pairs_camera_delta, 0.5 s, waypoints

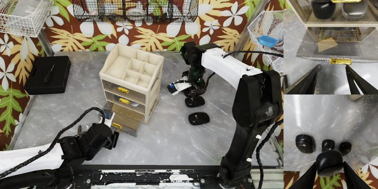R 226 -19 822, 12 49 86, -29 -81 50, 60. L -131 145 771, 26 -24 94, 93 32 -18, 67. Camera 761, 0 -60 -80

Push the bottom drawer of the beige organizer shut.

R: position x=+20 y=-107 z=+100 rotation rx=+11.7 ry=+2.2 rz=+9.1 grip=-41 | L: position x=+45 y=-63 z=+30 rotation rx=+6.3 ry=+5.9 rz=-0.5 grip=+1
